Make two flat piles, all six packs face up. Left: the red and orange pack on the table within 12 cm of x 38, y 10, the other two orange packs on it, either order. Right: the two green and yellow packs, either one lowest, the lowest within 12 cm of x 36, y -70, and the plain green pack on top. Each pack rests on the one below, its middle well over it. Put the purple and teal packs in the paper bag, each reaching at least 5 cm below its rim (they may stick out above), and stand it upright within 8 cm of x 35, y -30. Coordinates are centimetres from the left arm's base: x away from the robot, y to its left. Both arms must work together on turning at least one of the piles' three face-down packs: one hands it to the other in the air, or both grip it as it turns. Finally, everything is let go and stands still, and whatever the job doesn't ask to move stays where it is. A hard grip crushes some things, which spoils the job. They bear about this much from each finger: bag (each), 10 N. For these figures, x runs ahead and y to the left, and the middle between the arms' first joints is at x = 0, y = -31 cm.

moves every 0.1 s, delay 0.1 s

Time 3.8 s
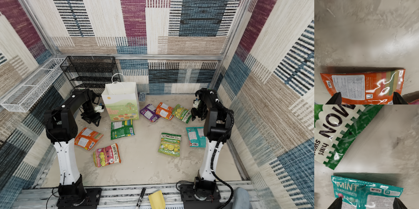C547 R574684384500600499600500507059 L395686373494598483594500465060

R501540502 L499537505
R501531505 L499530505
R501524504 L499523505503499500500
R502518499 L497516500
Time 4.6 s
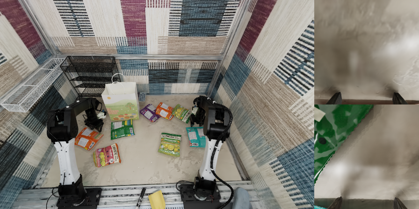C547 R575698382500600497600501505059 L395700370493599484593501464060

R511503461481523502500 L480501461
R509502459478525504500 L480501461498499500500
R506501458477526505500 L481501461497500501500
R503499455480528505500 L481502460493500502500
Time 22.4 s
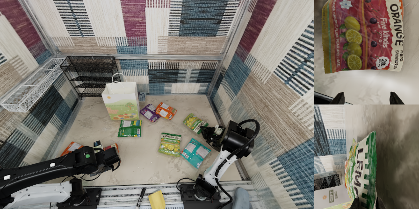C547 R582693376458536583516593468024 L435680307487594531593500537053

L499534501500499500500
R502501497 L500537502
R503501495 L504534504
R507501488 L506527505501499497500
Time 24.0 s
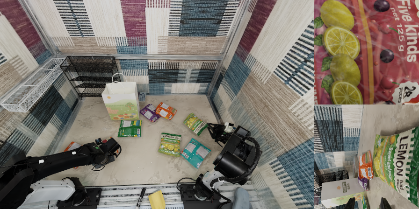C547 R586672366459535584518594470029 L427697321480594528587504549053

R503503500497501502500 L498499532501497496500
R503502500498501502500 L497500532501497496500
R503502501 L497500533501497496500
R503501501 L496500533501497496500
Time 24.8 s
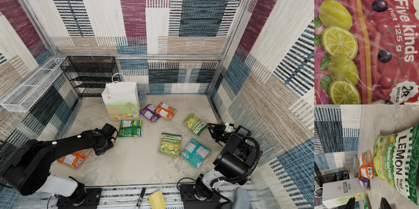C547 R587672366459535584517594469029 L420697338477594525580504560053

R500504500 L491500532502495497500
R500503500 L490500532502495497500
L490500532502495496500
L489500532502495496500
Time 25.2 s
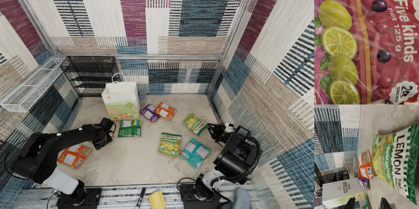C547 R586673366458536584516593468029 L416697347475594523576504565053

L488500531502495497500
L488500531502495497500
L486501529502495497500
L485501528502495497500
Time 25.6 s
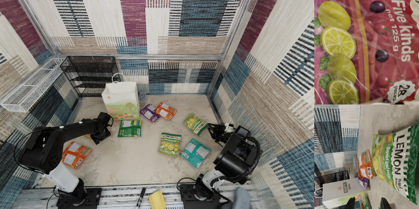C547 R586673366458536584516593468029 L411697355474594522571503571053

L485501527501495497500
L490499523501496497500
L494497517501497497500
L502489506500498497500
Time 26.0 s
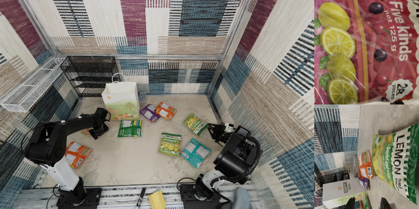C547 R587673366458536584515593468029 L406696362473594522566502575053

L508483498
L508469497
L506456497501499497500
L506453500503500497500
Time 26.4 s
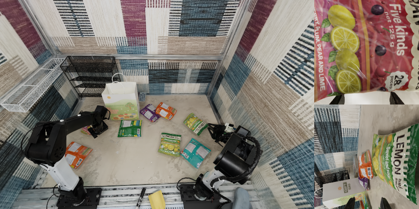C547 R587673366458536584515593468029 L406692362472594519565504576053

L505460500503500497500
L504478497
L504491496
L504495498
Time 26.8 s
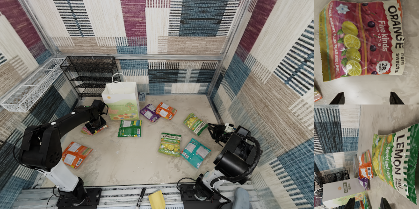C547 R587673366458536584515593468029 L406681363472594521565502576053

L504495501502500498500
L505494503503500497500
L505494504503500497500
L504494504503500497500
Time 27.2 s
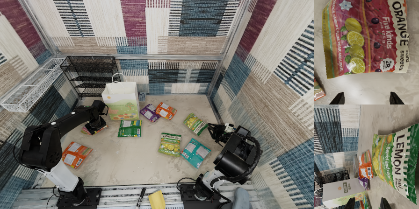C547 R587673366458536584515593468029 L406681361472594519565504576053

L503495504503500498500
L503496503
L502498503
L501499503
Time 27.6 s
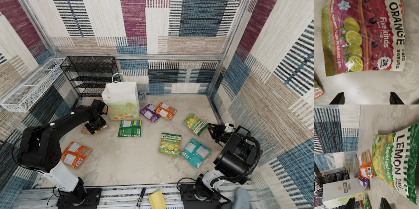C547 R587673366458536584515593468029 L407680362474594520565502576053

L500500502
hold
hold
hold
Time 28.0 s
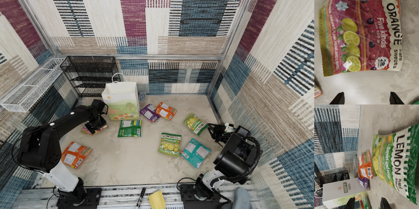C547 R587673366458536584516593468029 L407680362474594522565500576053

hold
hold
R496501498500498496530 L498501495498502503522
R493502496500497492530 L498501491496504506522
R483504489500493482516 L495501478490511515511
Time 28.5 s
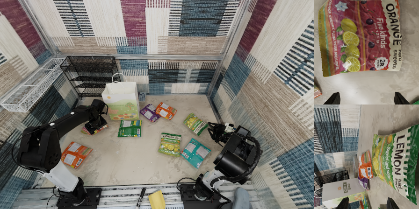C547 R587673366459536584517593468051 L407680363474594522565500576069

R474504483501490474500 L492502466485516524500
R462504477502485464500 L487503455480521531500
R459506474502483458500 L482504449477523536500
R460510473501482456500 L478503447475524539500
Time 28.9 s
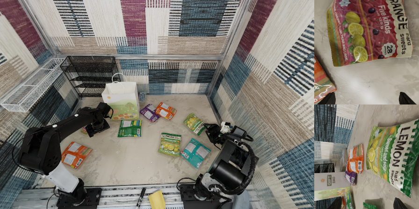C547 R579673362460543581543587474060 L409680355462591518575519563074

R462513472500483455500 L476500448475524540500
R467515473499484456500 L475497448475525541500
R469516473499486457500 L475495449476525542500
R474515474498487459500 L475493450476526542500
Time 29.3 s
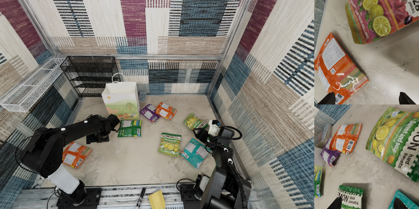C547 R564673354466555576580560492060 L407682341438577513576555535074

R477515474498489460500 L476491452477526542500
R481515475498491461500 L476490456477525541500
R483516476498492462500 L478490458478523541500
R487515477498494463500 L480490468482518535500
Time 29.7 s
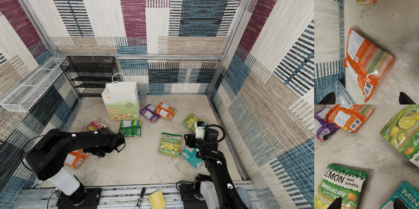C547 R551675347475563573596526511060 L404682327419556519557582502074

R490514479499495463500 L482489476486514528500
R494512480501497463500 L485487487491508520500
R497510482502498464500 L487488492494505515500
R499507484504499465500 L489490495494503513500
